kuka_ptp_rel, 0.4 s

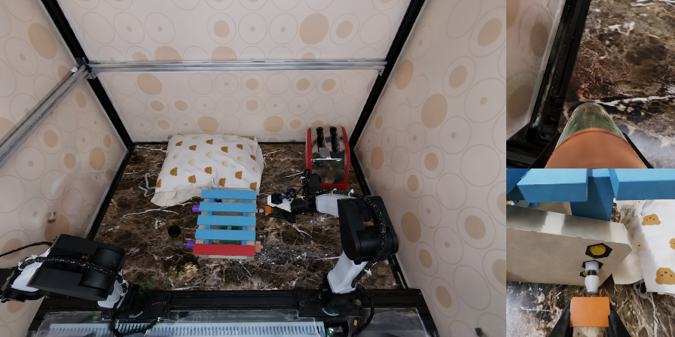R joints 7 96 44 -14 -56 -74, 296 -126 87, 13 86 -50, 98 -4 19, 31. L joints 85 72 34 -42 30 70, 102 502 64, 52 10 -85, 22 -98 1, 52. Camera -151 -56 866, 64 -1 -76, -1 -100 0

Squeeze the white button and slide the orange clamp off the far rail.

R: PTP_REL {A1 -3.18, A2 1.96, A3 -0.23, A4 -5.32, A5 -1.48, A6 -5.14}
R: GRIP(25.8)
L: PTP_REL {A1 -0.40, A2 -0.20, A3 -0.07, A4 0.16, A5 -0.24, A6 -0.40}
L: GRIP(76.6)
